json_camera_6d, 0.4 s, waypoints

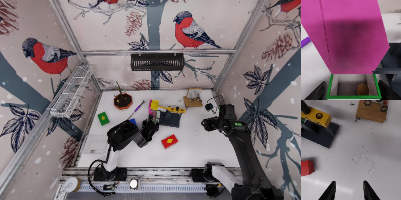R 346 141 760, -12 10 99, 97 -21 14, 40. L 11 170 981, 16 -46 87, 99 11 -12, 76. Camera 899, -2 -64 -77
{"right": {"position": [0.346, 0.141, 0.760], "rotation": [-0.219, -0.973, 0.074, 0.969, -0.208, 0.136], "gripper": 0.040}, "left": {"position": [0.011, 0.170, 0.981], "rotation": [0.043, -0.880, -0.473, 0.987, 0.111, -0.117], "gripper": 0.076}}

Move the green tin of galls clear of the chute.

{"right": {"position": [0.346, 0.141, 0.760], "rotation": [-0.219, -0.973, 0.074, 0.969, -0.208, 0.136], "gripper": 0.040}, "left": {"position": [0.013, 0.169, 0.981], "rotation": [0.041, -0.877, -0.478, 0.986, 0.114, -0.124], "gripper": 0.077}}
